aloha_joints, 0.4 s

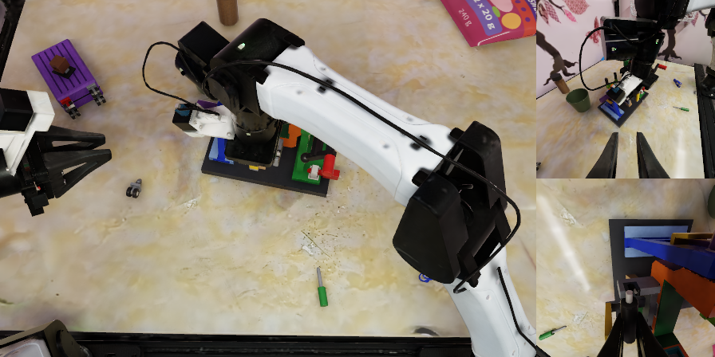R joints 48 132 125 -79 5 -30, 318 35 106, 13 -1 -99, 97 -20 13, 15. L joints 21 66 52 -57 72 69, 249 230 234, 44 -85 -30, -89 -46 0, 21. Camera -2 12 712, 41 1 -91, 1 -100 -1
[0.361, 1.152, 0.904, -0.990, 1.255, 1.212, 0.23, 0.842, 2.297, 2.188, -1.382, 0.091, -0.530, 0.16]

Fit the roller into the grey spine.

[0.361, 1.152, 0.904, -0.990, 1.255, 1.212, 0.23, 0.841, 2.297, 2.183, -1.376, 0.089, -0.530, 0.30]
